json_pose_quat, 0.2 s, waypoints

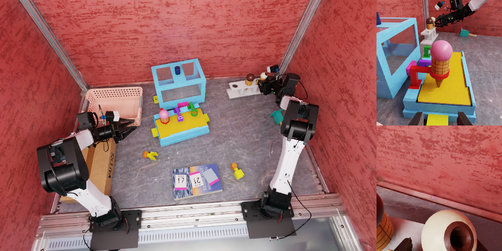R 636 -431 85, 90 32 -30, 35 -94 2, 51. L 359 233 151, 33 -94 -11, -94 -33 -1, 29. Camera -119 4 887, 53 -1 -85, -6 -100 -2
{"right": {"position": [0.636, -0.431, 0.085], "rotation": [0.095, -0.794, -0.149, -0.582], "gripper": 0.051}, "left": {"position": [0.359, 0.233, 0.151], "rotation": [0.382, 0.607, -0.434, 0.546], "gripper": 0.029}}

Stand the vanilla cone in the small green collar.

{"right": {"position": [0.638, -0.434, 0.081], "rotation": [0.093, -0.801, -0.131, -0.576], "gripper": 0.050}, "left": {"position": [0.358, 0.233, 0.151], "rotation": [0.382, 0.609, -0.434, 0.543], "gripper": 0.030}}
